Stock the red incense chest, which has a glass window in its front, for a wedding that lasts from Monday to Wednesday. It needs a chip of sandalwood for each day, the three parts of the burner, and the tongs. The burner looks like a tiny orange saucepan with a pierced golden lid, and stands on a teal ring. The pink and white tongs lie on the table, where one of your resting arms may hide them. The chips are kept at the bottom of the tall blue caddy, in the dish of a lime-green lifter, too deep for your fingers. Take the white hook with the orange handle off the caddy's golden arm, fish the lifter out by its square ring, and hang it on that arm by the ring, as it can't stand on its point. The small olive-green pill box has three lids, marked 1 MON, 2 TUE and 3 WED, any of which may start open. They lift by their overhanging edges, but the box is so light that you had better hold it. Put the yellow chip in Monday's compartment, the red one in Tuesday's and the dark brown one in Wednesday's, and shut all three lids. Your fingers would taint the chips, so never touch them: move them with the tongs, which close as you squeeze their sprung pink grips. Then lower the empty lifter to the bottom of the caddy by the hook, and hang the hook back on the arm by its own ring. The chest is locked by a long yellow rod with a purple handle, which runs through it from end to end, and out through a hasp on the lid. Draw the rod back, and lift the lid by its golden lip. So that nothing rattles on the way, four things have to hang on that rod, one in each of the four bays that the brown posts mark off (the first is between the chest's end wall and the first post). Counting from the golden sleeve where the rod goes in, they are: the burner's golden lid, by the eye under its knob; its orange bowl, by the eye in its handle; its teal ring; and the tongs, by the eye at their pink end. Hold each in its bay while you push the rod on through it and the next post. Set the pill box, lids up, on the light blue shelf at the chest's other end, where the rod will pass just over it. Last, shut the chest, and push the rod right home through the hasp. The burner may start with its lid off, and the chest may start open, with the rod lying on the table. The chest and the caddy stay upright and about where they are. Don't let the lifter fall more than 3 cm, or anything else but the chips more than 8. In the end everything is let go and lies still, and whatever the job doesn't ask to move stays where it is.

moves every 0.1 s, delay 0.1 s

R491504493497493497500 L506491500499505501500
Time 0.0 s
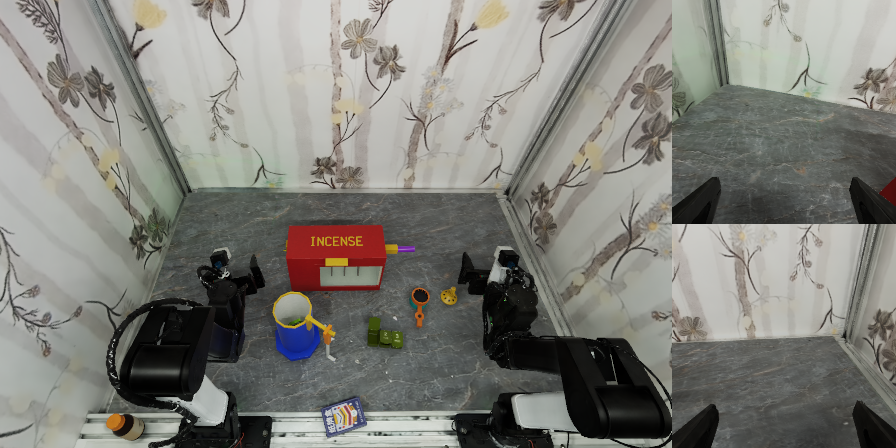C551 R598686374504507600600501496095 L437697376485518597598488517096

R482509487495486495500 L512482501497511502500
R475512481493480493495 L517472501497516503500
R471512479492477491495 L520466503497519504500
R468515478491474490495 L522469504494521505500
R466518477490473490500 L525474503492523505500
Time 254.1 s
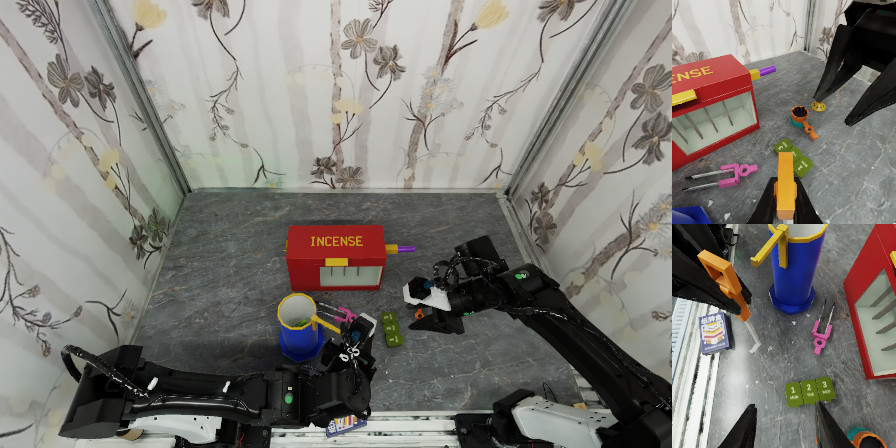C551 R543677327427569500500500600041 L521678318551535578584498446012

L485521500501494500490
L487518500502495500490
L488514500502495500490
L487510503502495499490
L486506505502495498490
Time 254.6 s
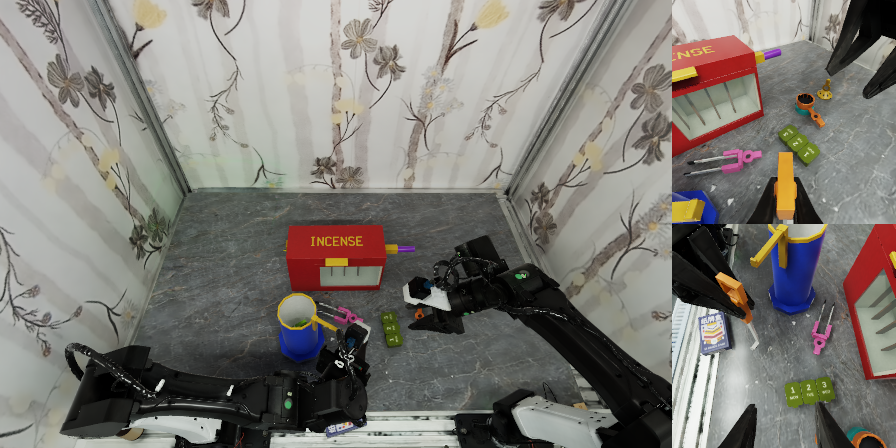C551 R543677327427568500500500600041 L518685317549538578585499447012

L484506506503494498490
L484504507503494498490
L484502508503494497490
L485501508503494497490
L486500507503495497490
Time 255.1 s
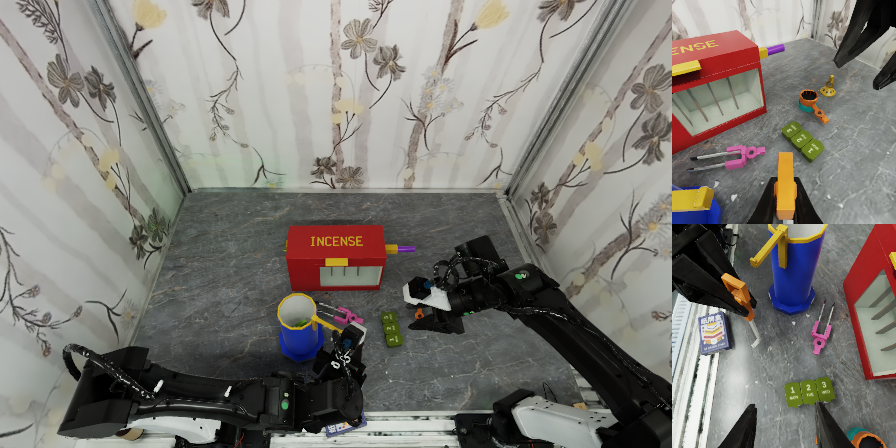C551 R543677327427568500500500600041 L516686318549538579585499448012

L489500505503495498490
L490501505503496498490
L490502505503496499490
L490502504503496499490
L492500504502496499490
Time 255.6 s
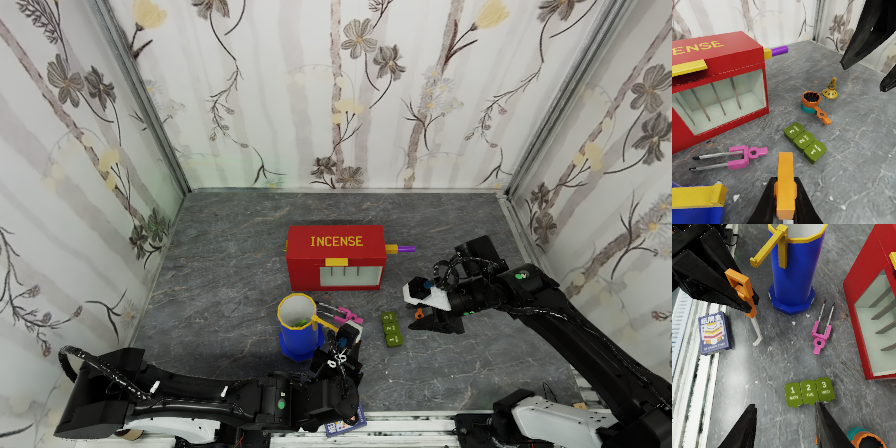C551 R543677327427568500500500600041 L515687318548537579586498449012

L495498503502497499490
L497498502
L498500501
hold
hold
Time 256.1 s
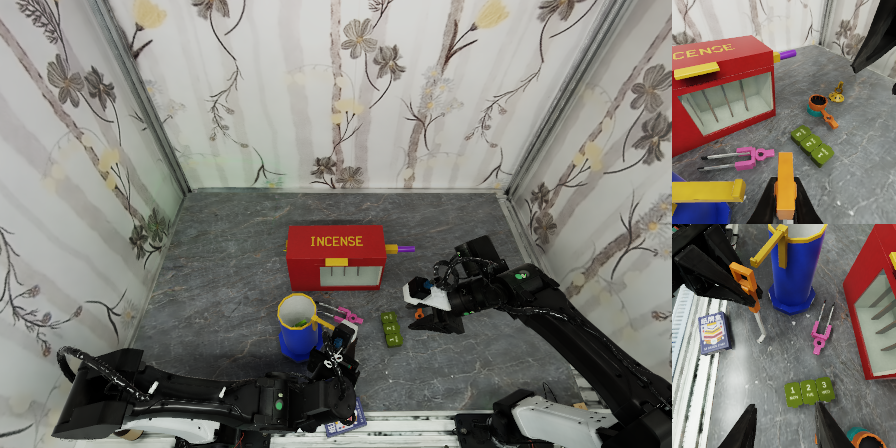C551 R543677327427568500500500600041 L513686319546535582587498451012

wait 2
L498501500
L497501501
L495501501
L494502502
L494502501
L494503502
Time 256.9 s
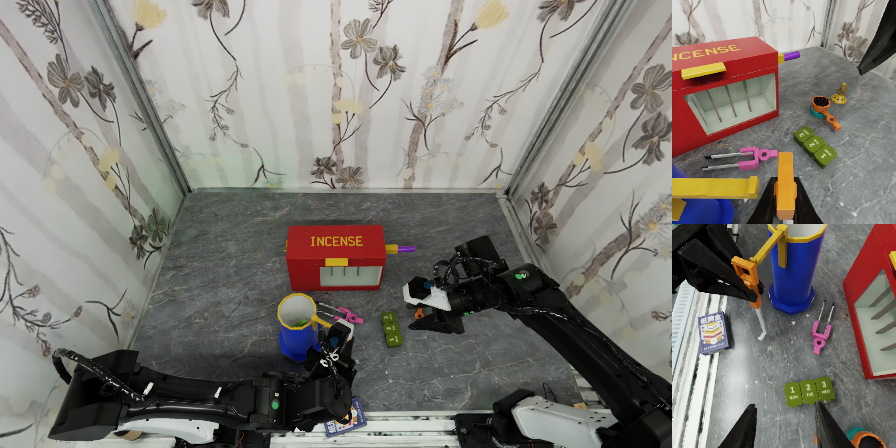C551 R543677327427569500500500600041 L511686320546534582588497452012

L494503502500502502490
L494503502500503503490
L495503501499503503490
L497502501499503502490
L497504501499504502490
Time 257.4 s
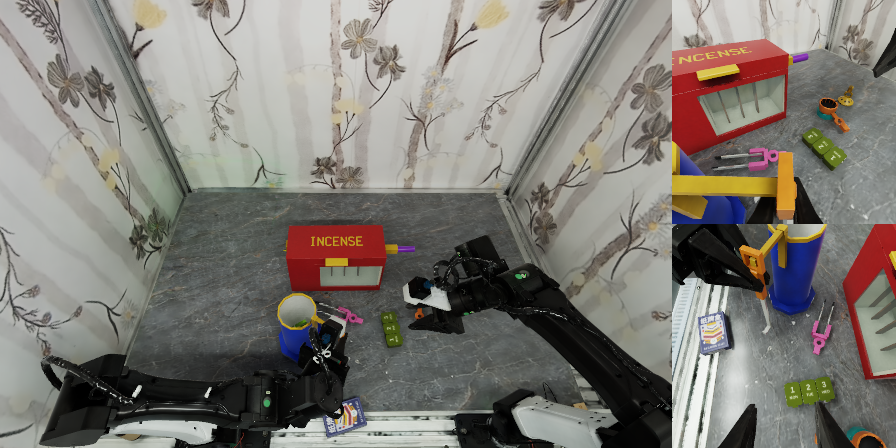C551 R543677327427569500500500600041 L508685322545533583588497453012

L495506501499504503490
L496504501498503502490
L497502501498503501490
L499503500498503502490
L500505498499503503490
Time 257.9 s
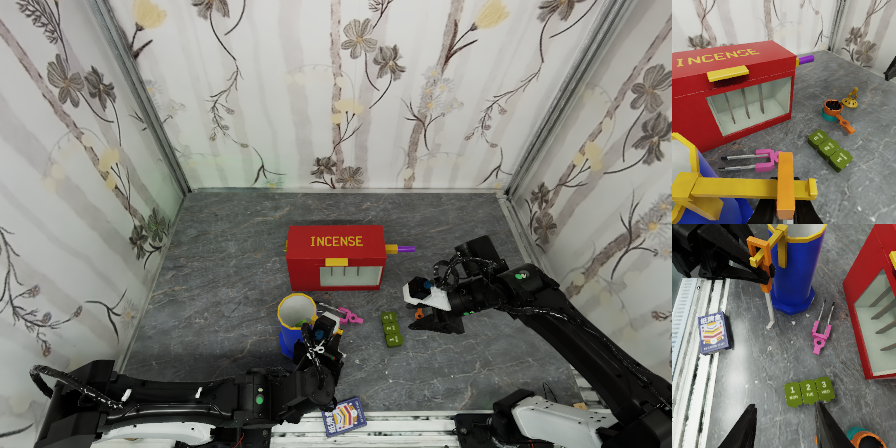C551 R543677327427569500500500600041 L505685323545532583589497454012

L502505497499503503490
L502505497499503503490
L502505497499503503490
L502504497499503503490
L502504497499503502490
L502504498499502502490
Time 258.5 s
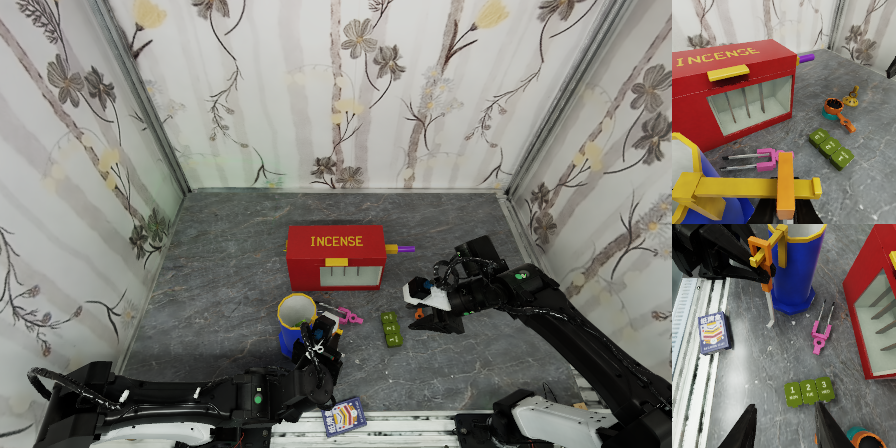C551 R543677327427569500500500600041 L505686323545533583588498453012

L501502498
hold
hold
hold
hold
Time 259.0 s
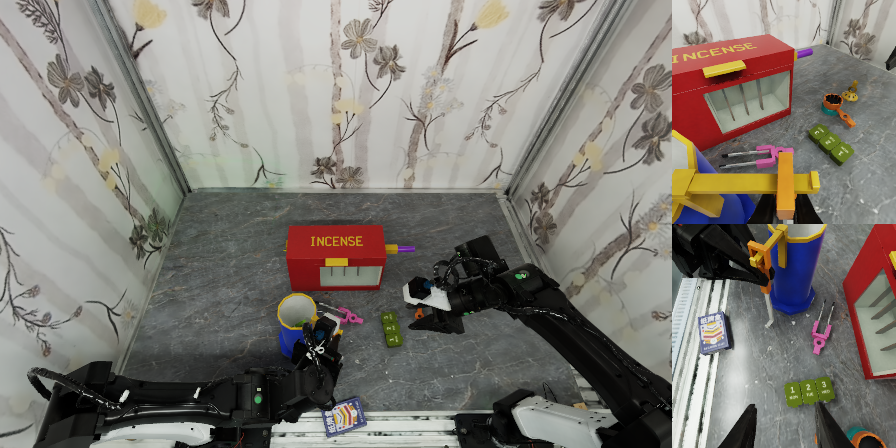C551 R543677327427569500500500600041 L505687323545535582588499452012

hold
L501500501
L502501501
L501503501
L501505500
L501503500
L502502500
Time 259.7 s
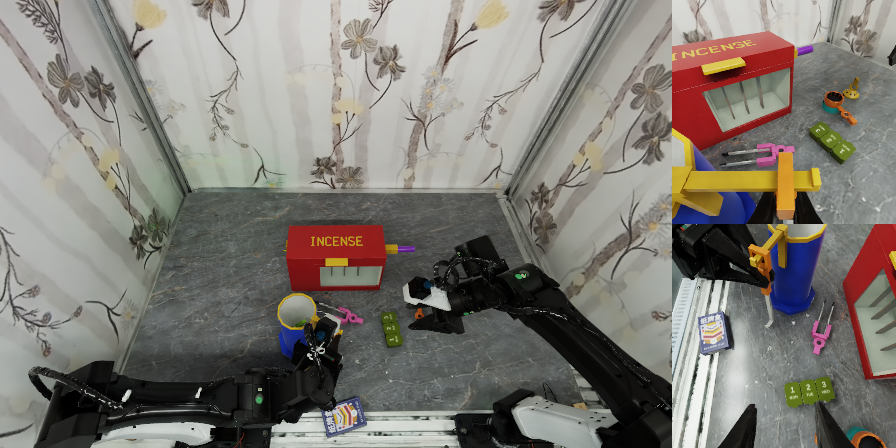C551 R543677327427569500500500600041 L505688323545535582588500452012

hold
hold
L501501500500500499520
L501501500500500499520
L501501500500500500516
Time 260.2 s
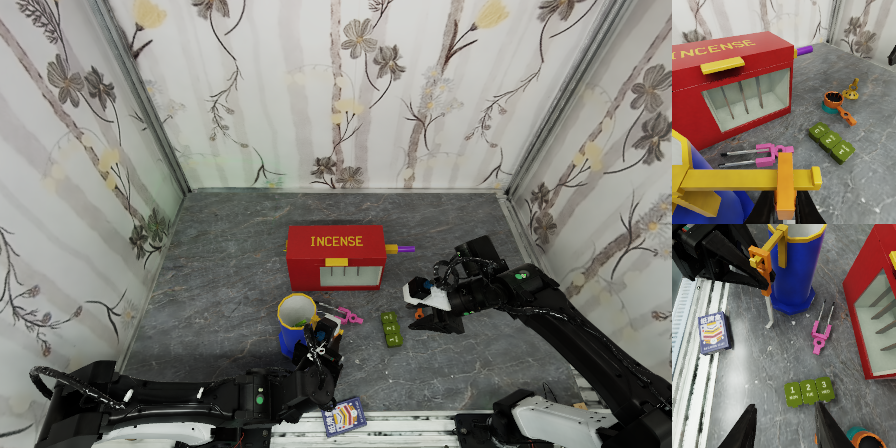C551 R543677327427569500500500600041 L505688323545535582588499452023

hold
hold
hold
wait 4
R503500514501501494500 L492501498500498502500
R507499529503502487500 L484504495500495504500
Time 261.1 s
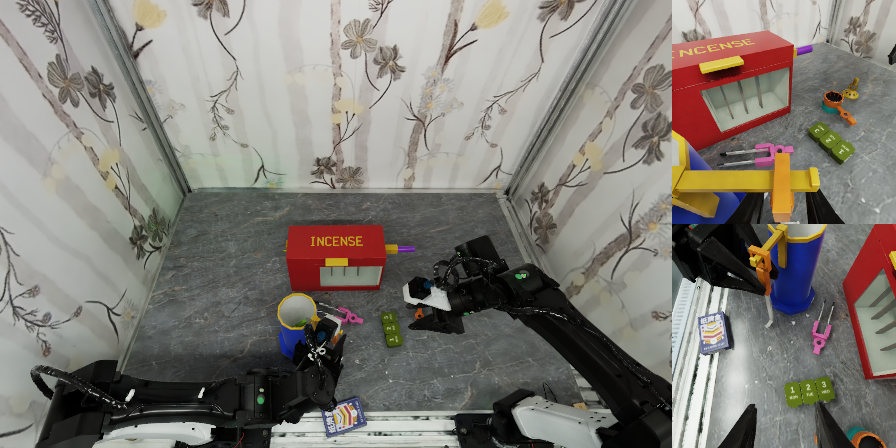C551 R543677328427569500500500600041 L505688323545535582588499452031

R508500532503502486500 L481504495500494504500
R512503534503502483500 L480501490500495504500
R516507534503502480500 L480497487500496503500
R516507531502502481500 L483495486500497503500
R518509534502501479500 L485491488499497503500
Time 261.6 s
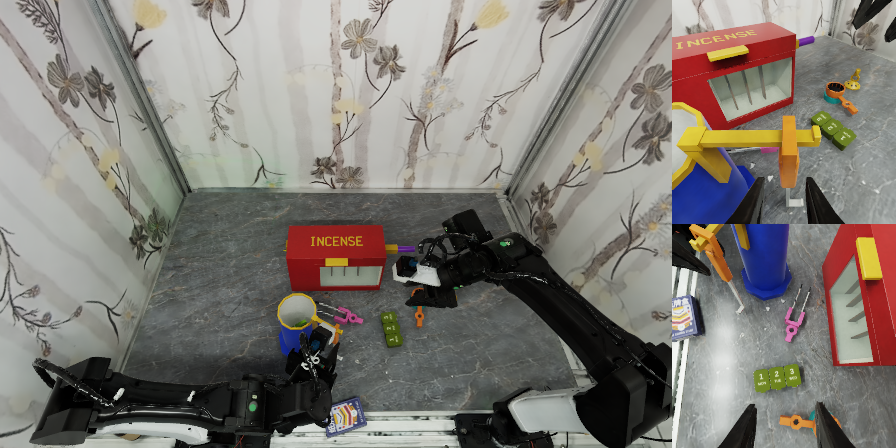C551 R543676342440580505500494600041 L501690318544537581588501452031

R520510534502501478500 L487486490498497504500
R519509534502501479500 L489484491498498504500
R520511534501501478500 L489481495497497505506
R522512535501501477500 L489479498496495507506
R521512532501501479500 L490479500495495507500
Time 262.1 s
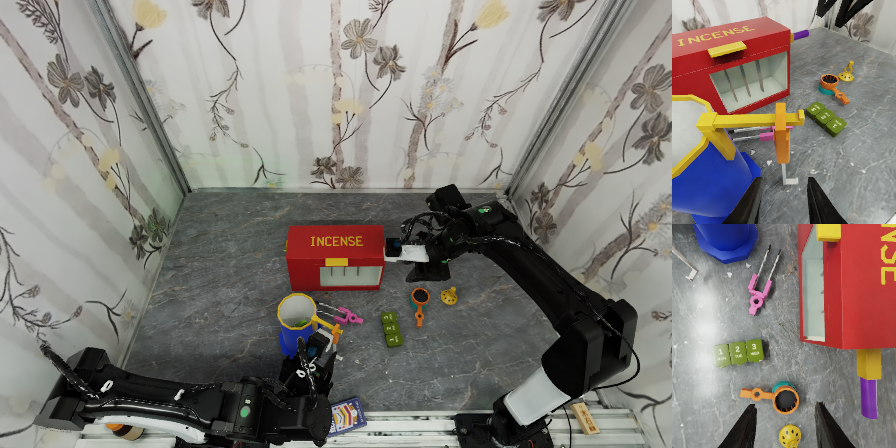C551 R546678358459591509498489599041 L500686313544542579587502451035

R521515532501502478500 L494476498493497507507
R521517532501502477500 L496477496490498508506
R519514529501502480500 L497480496490499508500
R514515530501502483500 L501477505490496505510
R510515530501501485500 L503477515490492504510
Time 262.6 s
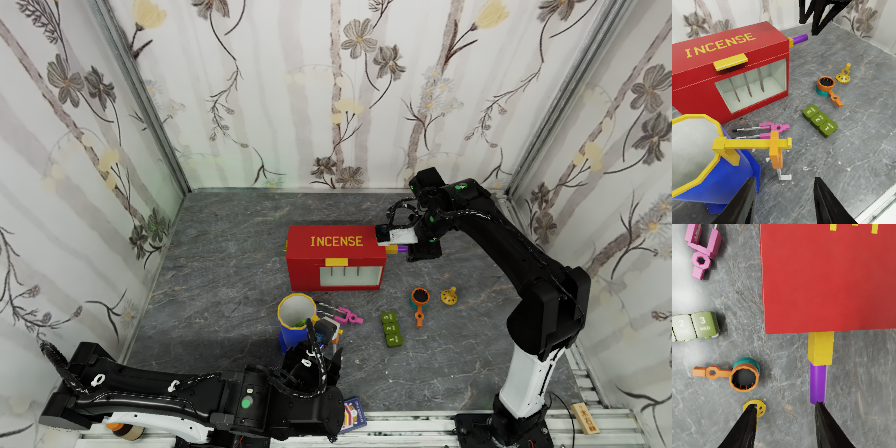C551 R549682373481597514497485599041 L502675312540551576588501453045

R506513531501501487500 L506476519490491503506
R506511518500500490500 L508483525490491502510
R507508504498500493500 L507493531490490502509
R508504495497500495500 L507499536490489503505
R507501494498500496500 L507502538491490503508
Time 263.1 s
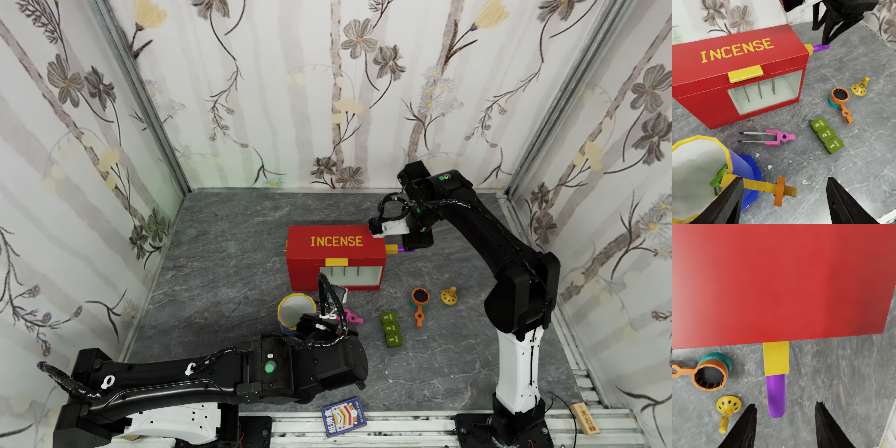C551 R549686383490598517497482598041 L505669323528560575595497468061

R506501495498500497500 L506502538492490501508
R505502495498500497500 L503503540493490500505
R504502496498500498500 L503500526496494500500
R503501497 L502501527496494500512
R502501498 L499503530496493500512
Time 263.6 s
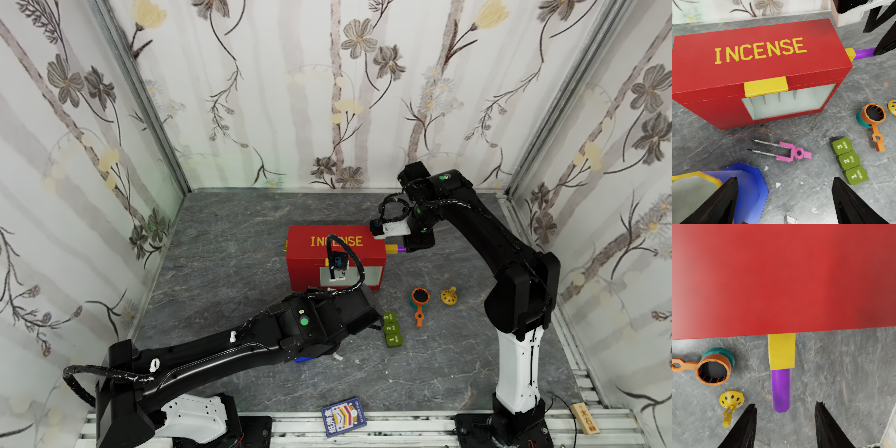C551 R551686382493598516496484599041 L505673338513568572599498483072

L498504537496490500507
L498502529497493500500
L501500523498495500500
L501497520499496500500
L501496521499495500500
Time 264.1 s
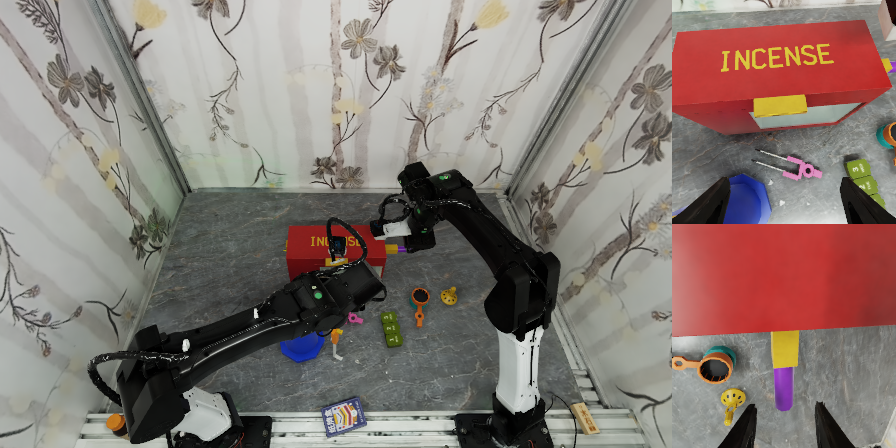C551 R551686382493599516496484599041 L504677349504572569600499494082

L500497519499495500500
L500497516499496500500
L499496513499497500500
L499496512
L499496511499497500500
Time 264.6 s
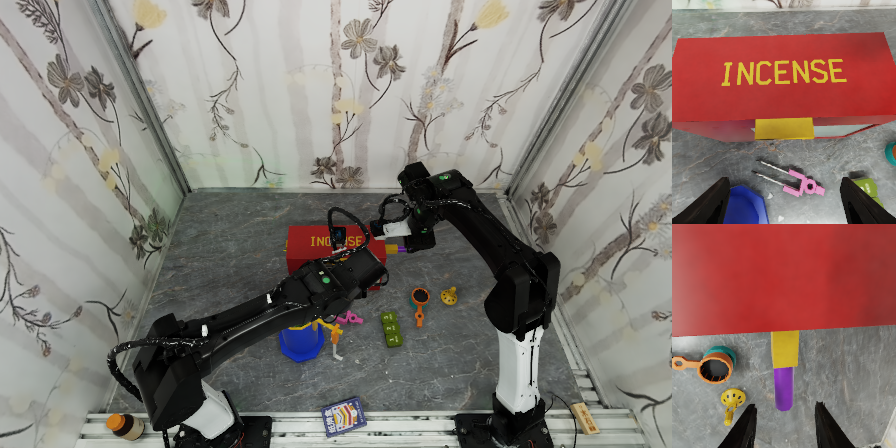C551 R551686382493599516496484599041 L504678355500573568600500500082

L499496511
L500496511499497500500
L498496507
L499495505
L498495502
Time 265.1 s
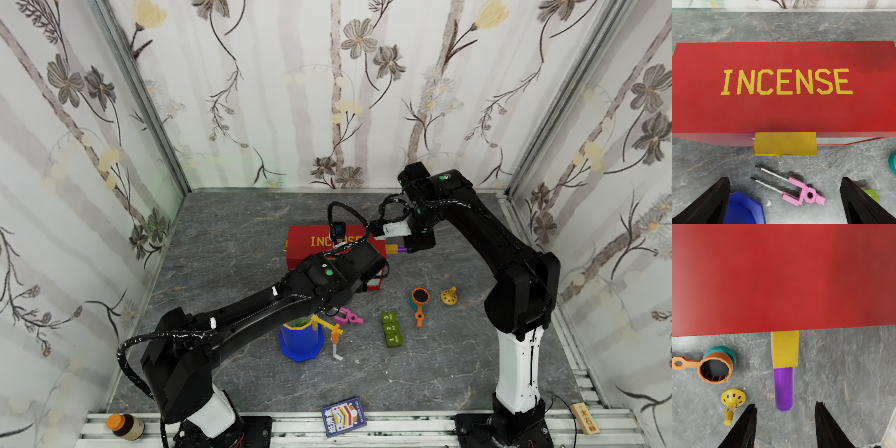C551 R551686382493599516496484599041 L504679358498574567600500502082

L498495502
L498495502
L498495502
L498496501
L498499500
L498501499
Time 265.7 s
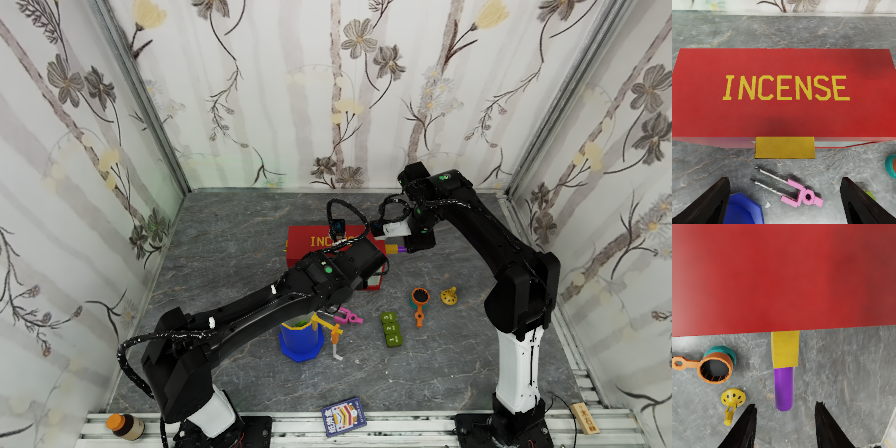C551 R551686382493599516496484599041 L504677359499573568600499503082

L499501499
L499500500
hold
hold
hold
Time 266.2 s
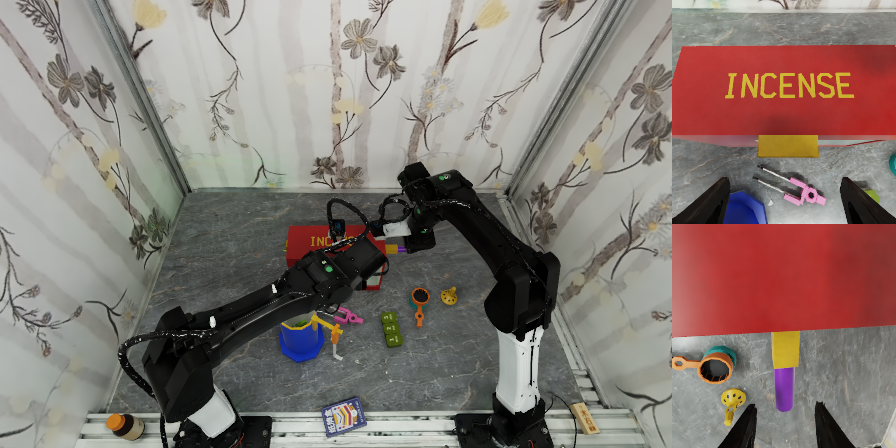C551 R551686382493599515496484599041 L503678359498574567600501503082

hold
R500505501 L501505505
R500511502500500501500 L501509509
R500510502 L502509509
R499508503501499503500 L503511510502501500500
R498505504502499504500 L503511509
R498505504502499504500 L502513509
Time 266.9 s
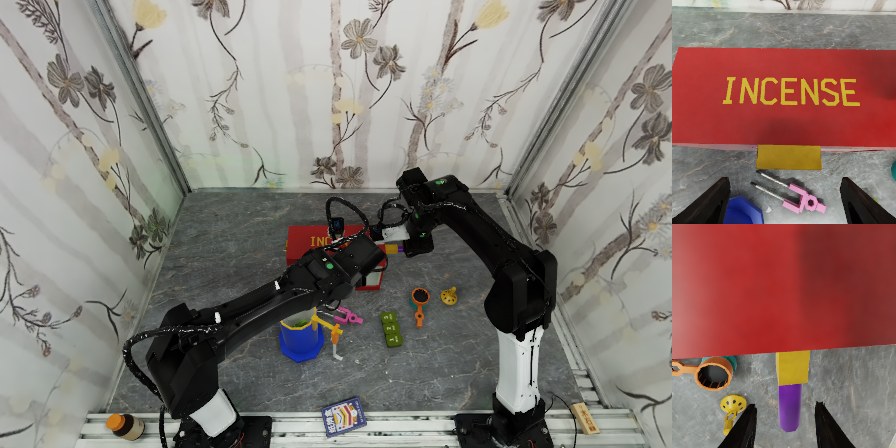C551 R551691382493599514496486599041 L504679362497574567600500504082

R499499504502500503500 L500514506
R499496505503500503500 L500514505
R499497504503500503500 L501514504
R499500503502500503500 L501515505
R500501502502500503500 L500516505
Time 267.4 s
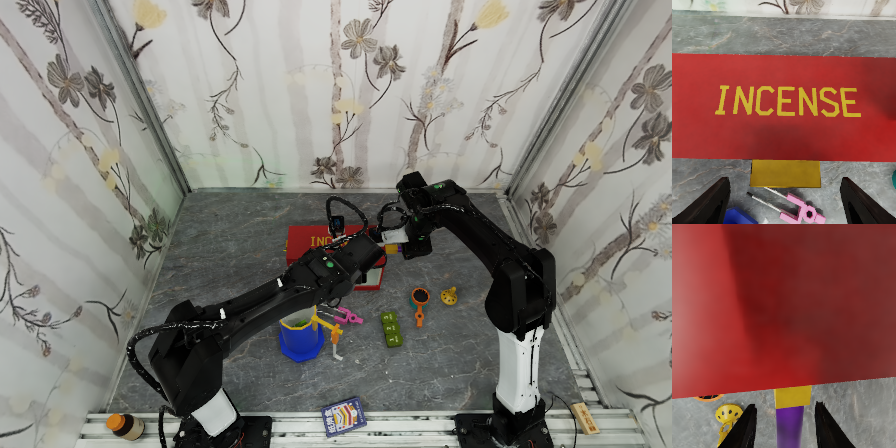C551 R551695383492599514496486599041 L504681365498573568600499504082

R500498503502500503500 L500515504
R500495502502500503500 L500512502
R500492502503500503500 L500510500
R499492501502500502500 L500510499
R500491500 L499510499
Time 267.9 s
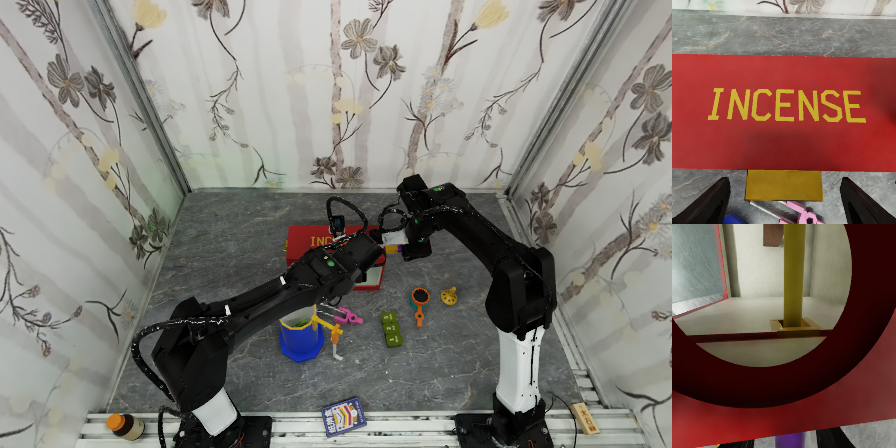C551 R551697383490599514496486599041 L504683366498573568600499504082

R500491500 L499508499
R500491500 L500504500
R500492500
R500494500
R500496500
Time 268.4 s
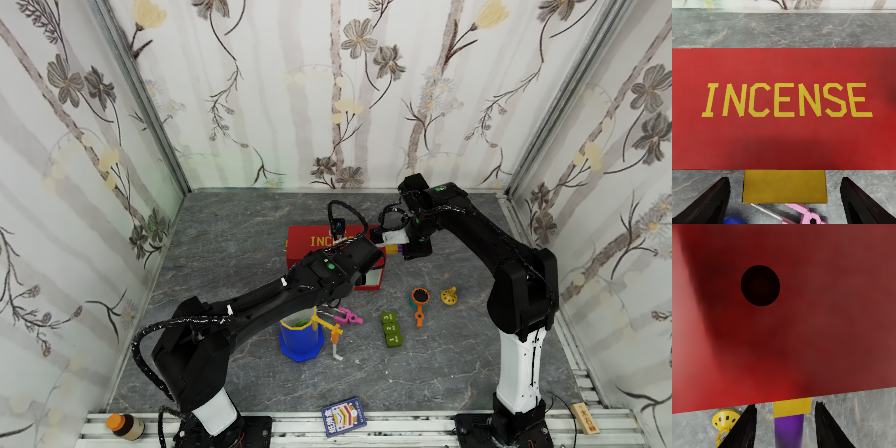C551 R551696383489598515496485599041 L504685366498573568600500503082

hold
R500499501500500500466 L499501500500500500470
R500499501500500500466 L499500500500500500470
R500499502501500500483 L500500500500500500484
R499500500500500500492
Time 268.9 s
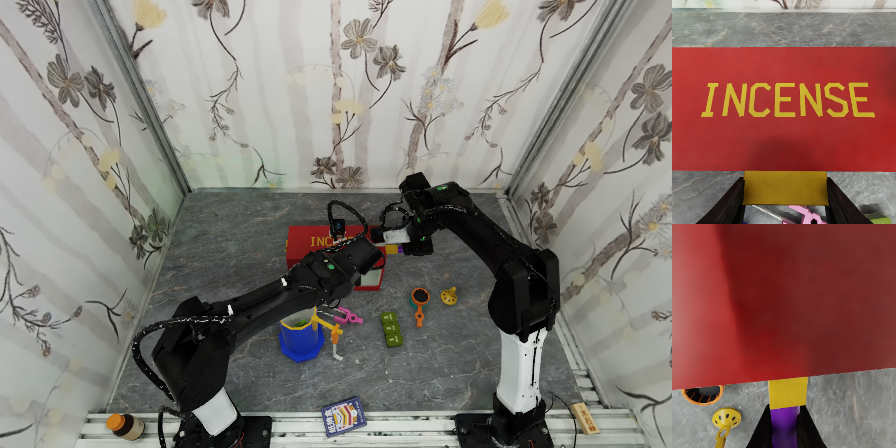C551 R551695383489598515496484599016 L504685366498573568600501503056

R498500501500500500492
R498500500500500500492
L500499500500500500506
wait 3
R506500501
R512500501
R516500500
R520500500
R526500499
R532500499
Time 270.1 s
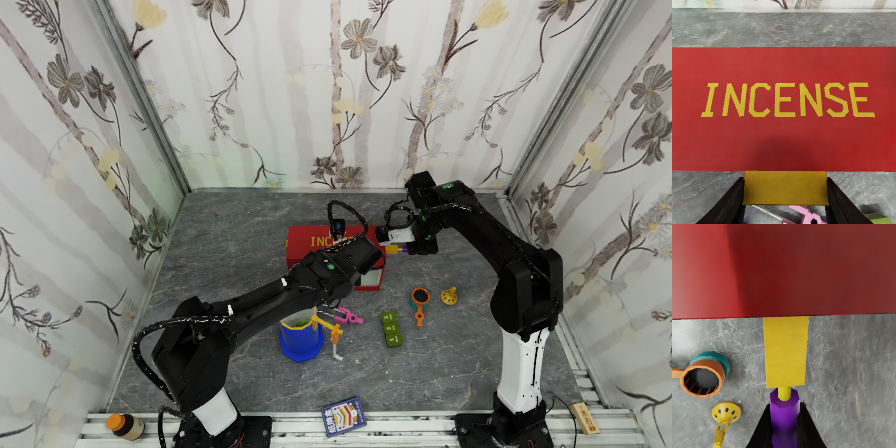C551 R555695383489598514497486599016 L504685366498573568600501503056

R536500500
R537500500
R537500501
R538500501
R539500501
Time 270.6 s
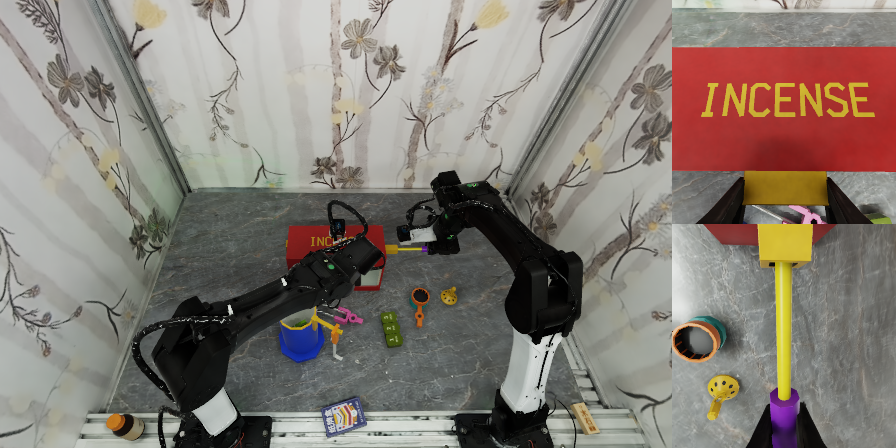C551 R568695384489598513497486599016 L504685366498573568600501503056

R540500500502498498490
R543500500502498498490
R546500501502499498490
R549500501502499498490
R551500500502499497490
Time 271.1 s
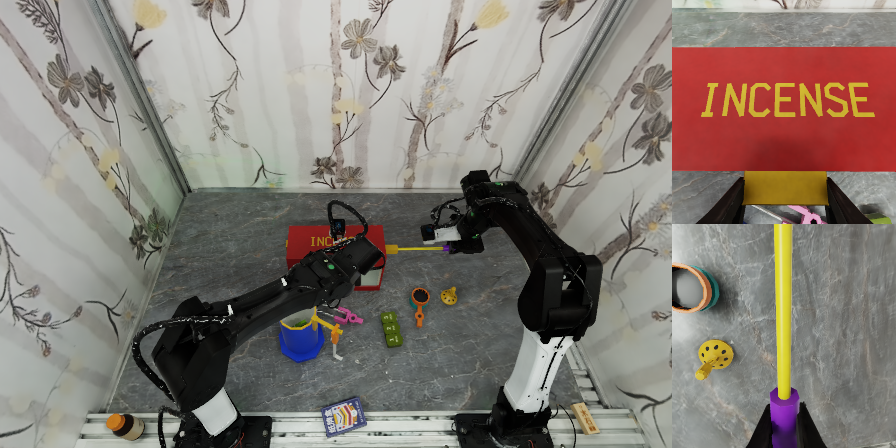C551 R583694384487598513496486599016 L504685366498573568600500503056

R550501500502499498490
R550501499
R547501500
R540501500
R531501501
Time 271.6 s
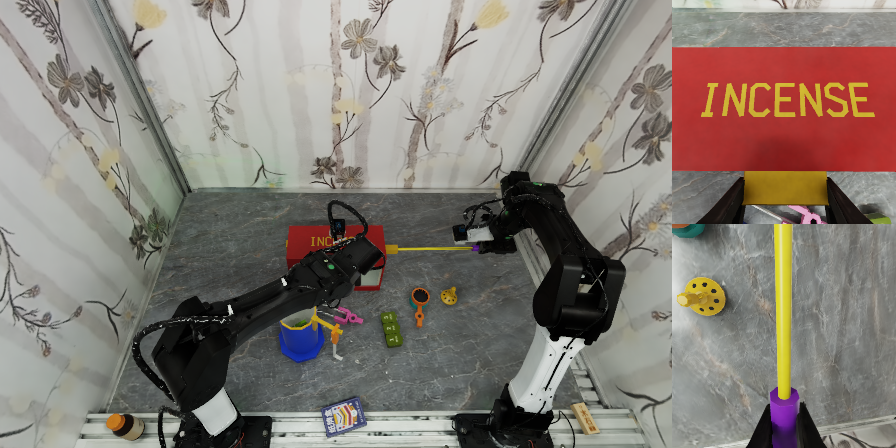C551 R603694385488598515497485599016 L504685366498573568600500503056

R524503501
R520505501
R524505501
R525505500
R526505499498501496490
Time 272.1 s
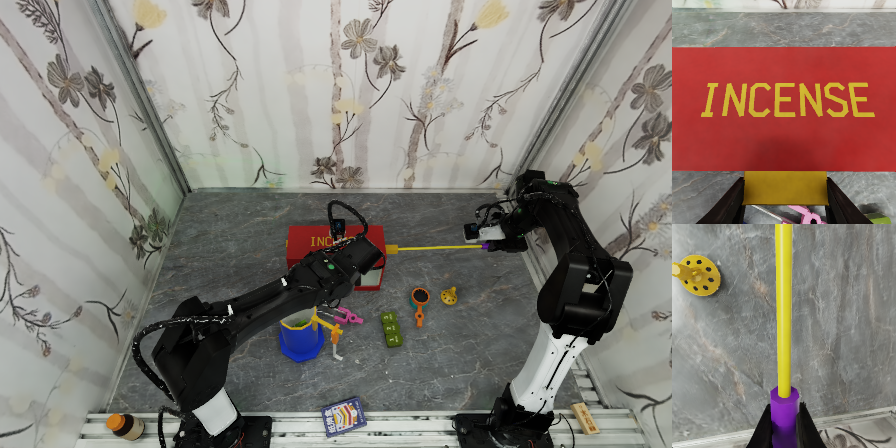C551 R608693386486598516495483598016 L504685366498573568600500503056

R527505499498501496490
R528506499498501495490
R530506499499501495490
R533506499499502494490
R532506499499502494490
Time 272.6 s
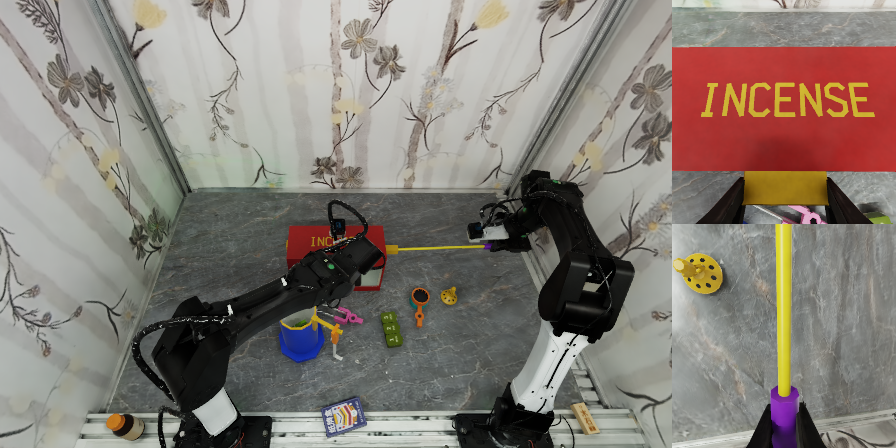C551 R609693385483597515495484599016 L504685366498573568600500502056

R530506500499502493490
R528505500499502493490
R526506500499502493490
R525506500499502493490
R525506500499502493490
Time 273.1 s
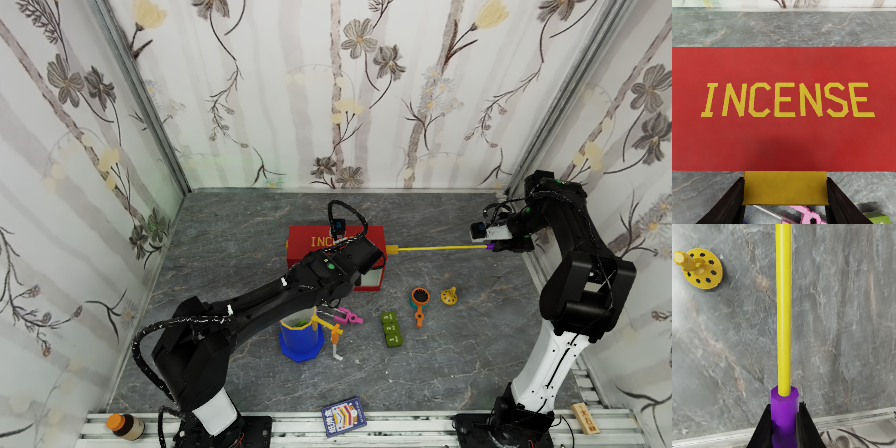C551 R611693385482597515495483599015 L504685366498574568600500502056

R524506500499502493490
R520506500499502493490
R513506501499501494490
R503506501499500496490
R490506502
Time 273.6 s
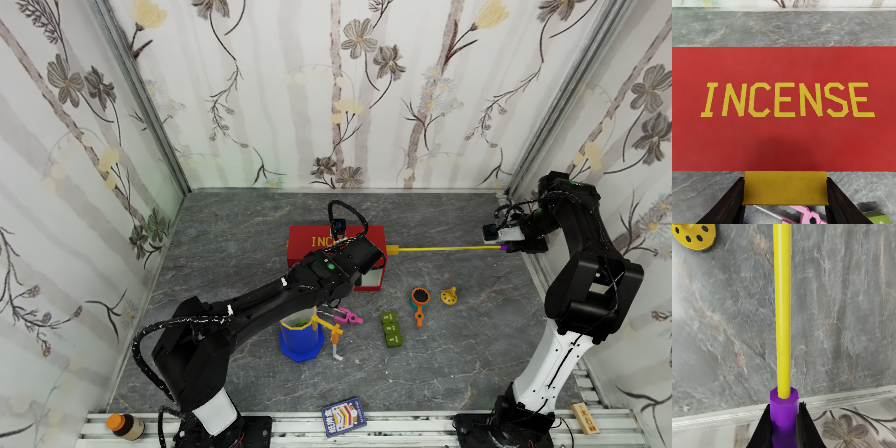C551 R620693385490598516497483599015 L504685366499574568600500502056

R488505501
R487505501498499503490
R488505499498500504490
R490503498498500504490
R493500497499500504490
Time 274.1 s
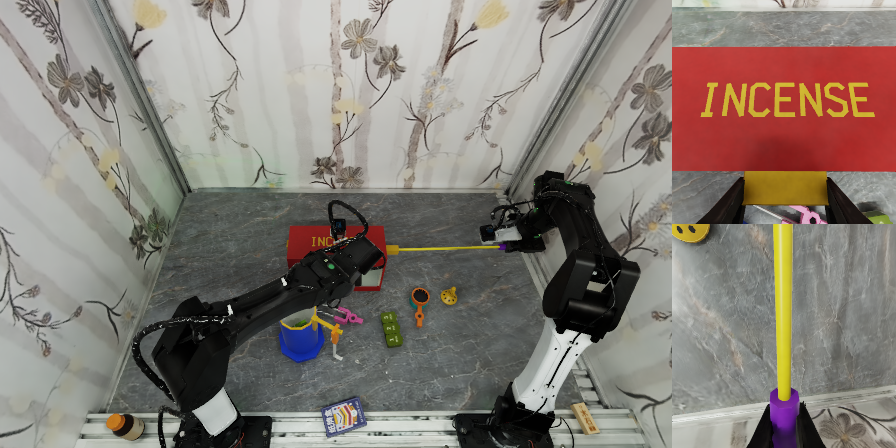C551 R620694386492598516496484599015 L504685366499574568600500502056

R495500497499500503490
R495500497499500503490
R495500497499500503490
R496500498
R496500498
R496500499
R496500499
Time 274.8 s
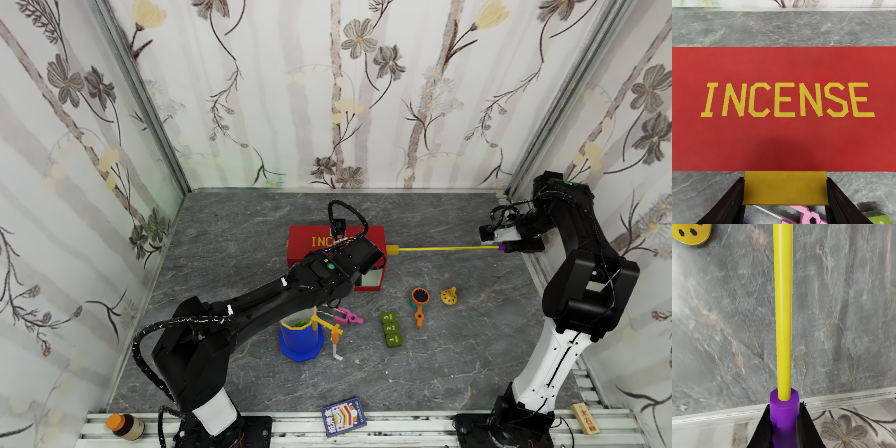C551 R619694386491598515496485599015 L504685366499574568600500502056

R497499499
R497499499
R497500499
R497499499
R497500500
R497500500
R497499500
R497499500
R498498500
R498498500
R498498500 L499493502
R498498500 L500485504
R498499500 L500478507
R499498500 L500472509
L499464516
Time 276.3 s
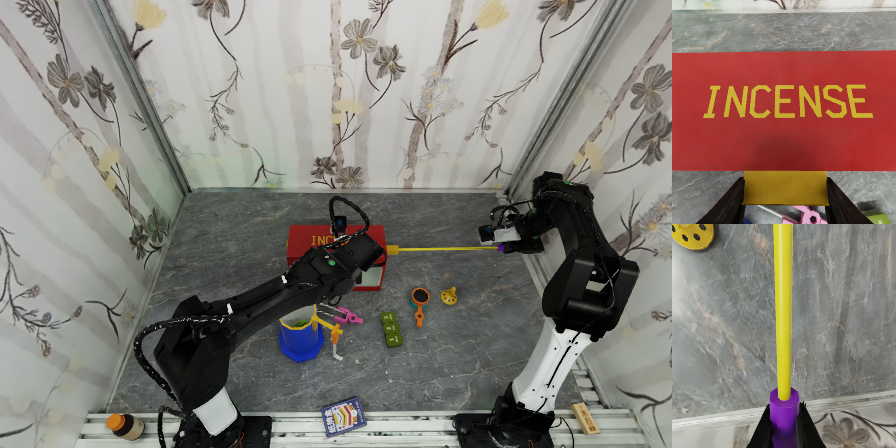C551 R619695385490598515496485599015 L504683366497574567600502502056

L499457522
L499454530502500497500
L499455536503500496500
R502499500 L499460542503499495500
R502499500 L499464546503499495500
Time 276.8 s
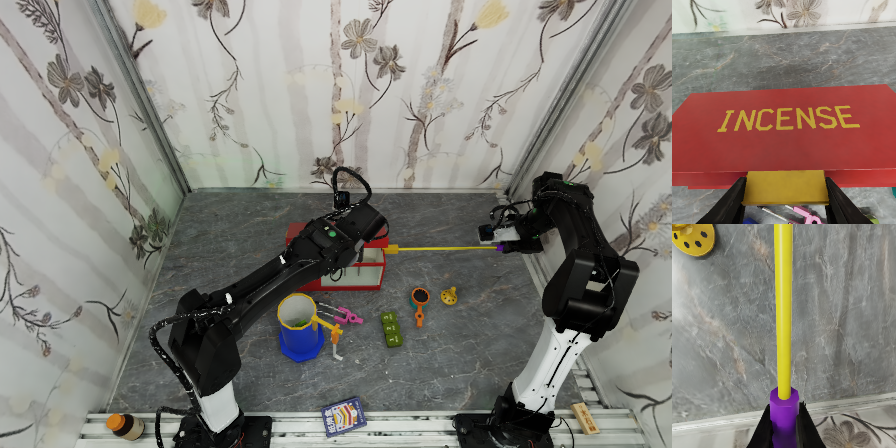C551 R618695386488598515497485599015 L504670374496575566600505500056

R503499500 L499474536503499494500
R503499500 L499479538503498494500
R503499500 L499482542503498495500
R503499500 L499484539503498495500
R503499500 L499489543504498495500
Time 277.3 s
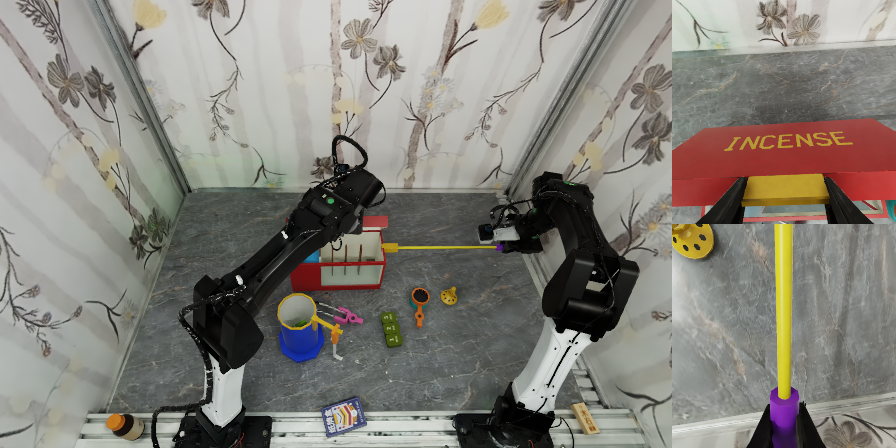C551 R618695386488598515498485599015 L504662387496575566600505500056

R503499499 L499494544503499495500
R503500499 L500495540504498495500
R503500499 L500500542504498495500
R503500499 L500504538503498496500
R503500499 L500506541503498496500
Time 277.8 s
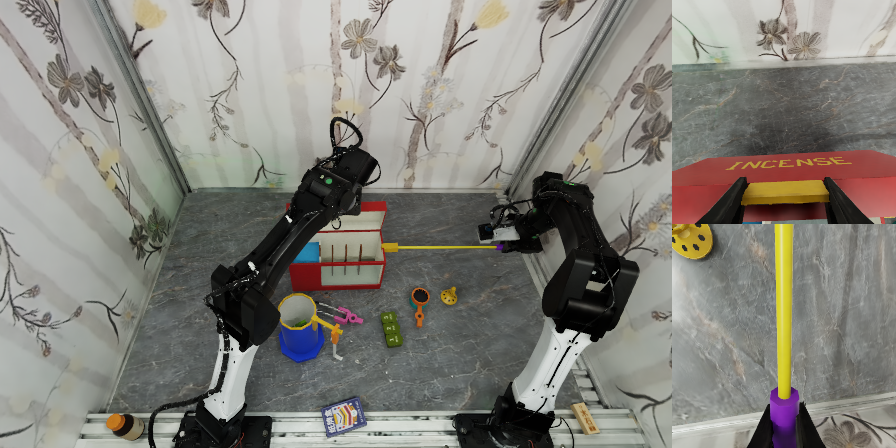C551 R618694386488598515498484599015 L503661398497575566600504500056

R503500499 L500505533504498496500
R503500499 L500507526503499496500
R502500499 L501507523502499496500
R502500499 L501509526502499497500
R502500498 L501508524503499497500
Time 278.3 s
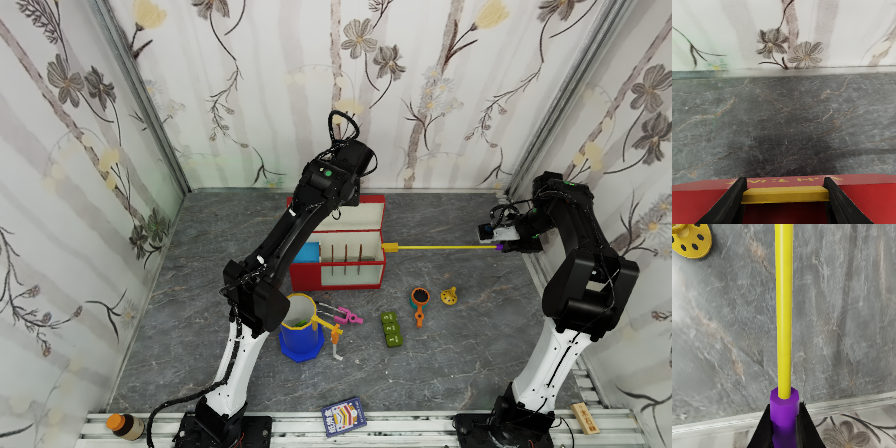C551 R618694386488598516498484599015 L503662406497575567600503501056

R502500498 L501508520503499497500
R502500498 L501508518502500497500
R502500498 L501509520502500497500
R501500498 L501511522502500497500
R501500498 L501511522502500497500
